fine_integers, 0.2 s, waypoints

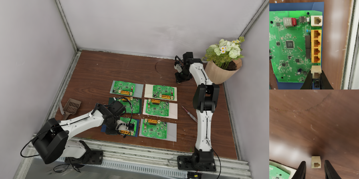R 534 -260 27, 18 7 -98, 35 -94 0, 33. L 150 139 39, 0 -20 -98, -100 9 -2, 15. Camera -149 36 959, 54 2 -84, 5 -100 2
53444,-26031,2654,-30436,-5516,-2880,3255,14954,13887,3917,20197,-22169,2241,1473

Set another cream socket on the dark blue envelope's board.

53155,-26202,2046,-30408,-5750,-2698,3296,14915,13817,3246,20210,-22157,1996,1094
